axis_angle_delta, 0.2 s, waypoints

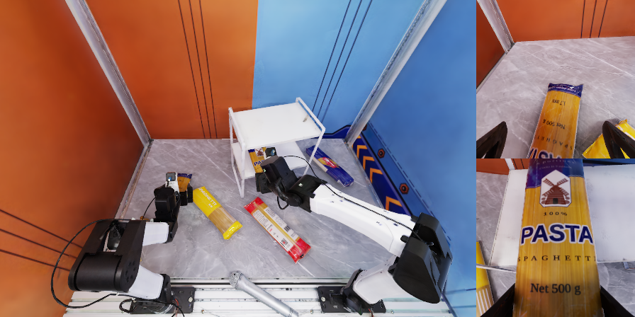R 364 -50 195, 74 16 -66, 21 -98 -1, 70. L 387 322 91, 92 14 -37, 11 -99 -10, 96. Camera -54 57 792, 65 0 -76, 0 -100 -1

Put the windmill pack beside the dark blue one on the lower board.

right position: 0.1 0.6 -1.4; rotation: -0.19 0.64 0.74 2.6; gripper: 3.0
left position: 0.0 0.0 0.0
